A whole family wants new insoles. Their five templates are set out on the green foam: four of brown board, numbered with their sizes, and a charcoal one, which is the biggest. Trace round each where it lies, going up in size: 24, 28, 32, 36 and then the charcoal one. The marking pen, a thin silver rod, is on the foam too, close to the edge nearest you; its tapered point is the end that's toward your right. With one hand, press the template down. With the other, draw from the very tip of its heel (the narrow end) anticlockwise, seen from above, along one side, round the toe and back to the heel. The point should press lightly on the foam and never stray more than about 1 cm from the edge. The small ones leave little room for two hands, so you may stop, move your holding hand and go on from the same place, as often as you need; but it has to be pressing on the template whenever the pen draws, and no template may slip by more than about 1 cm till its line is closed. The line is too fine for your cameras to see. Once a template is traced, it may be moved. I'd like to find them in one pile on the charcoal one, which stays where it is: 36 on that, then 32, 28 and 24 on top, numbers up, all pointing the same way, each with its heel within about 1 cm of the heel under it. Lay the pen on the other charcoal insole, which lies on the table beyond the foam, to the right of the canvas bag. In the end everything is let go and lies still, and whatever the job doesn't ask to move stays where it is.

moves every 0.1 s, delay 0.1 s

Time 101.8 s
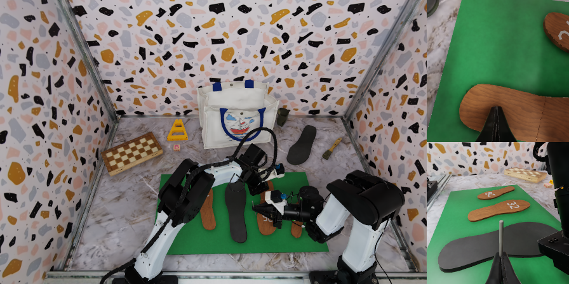C550 R536703343405522520521499598002 L553717369561579509517498402000

R501516467490492492498 L467551479489497518500
R502518466489492490498 L467551479489497518500
R503519466489493489498 L467551479489497518500
R505519466489493489498 L467551479489497518500
R506519466490494488498 L467551479489497518500
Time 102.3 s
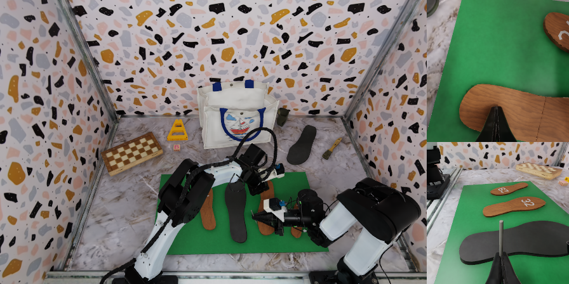C550 R535704334405528512513499599002 L553717369561579509517498402000

R508518469490495489498 L467551479489497518500
R509518470491495489498 L467551479489497518500
R513518476491498490498 L467551479489497518500
R516517481492499490498 L467551479489497518500
R519517485492501490498 L467551479489497518500
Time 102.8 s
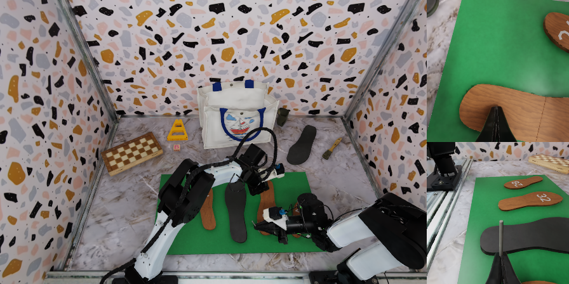C550 R536704326406535506506499600002 L553717369561579509517498402000

R520517489493503490498 L467551479489497518500
R520516492493504491498 L467551479489497518500
R519516494493505491498 L467551479489497518500
R519515496493506491498 L467551479489497518500
R519515497494506492498 L467551479489497518500
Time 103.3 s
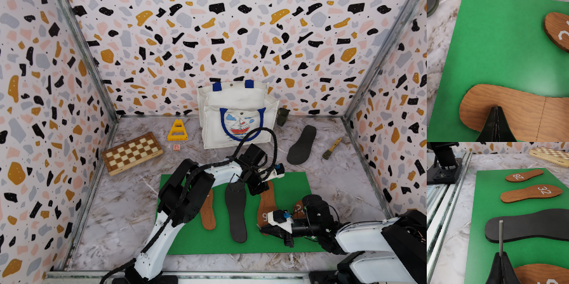C550 R540705324409540508508499600002 L553717369561579509517498402000

R520513501495507492498 L467551479489497518500
R519512503495507493498 L467551479489497518500
R520508508497509494498 L467551479489497518500
R520504513498510495498 L467551479489497518500
R519502520499511497498 L467551479489497518500
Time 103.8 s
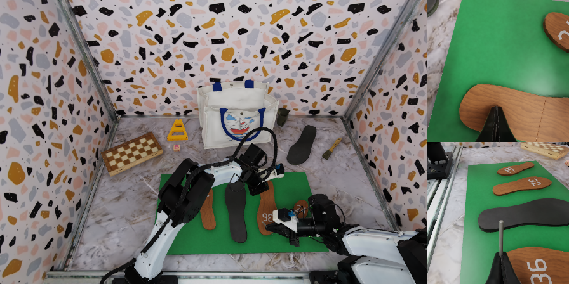C550 R546705327411544515516498599002 L553717369561579509517498402000

R517499524499512500498 L467551479489497518500
R517496530501513503498 L467551479489497518500
R518494535503514504498 L467551479489497518500
R516494535503513504498 L467551479489497518500
R514494533503512504498 L467551479489497518500
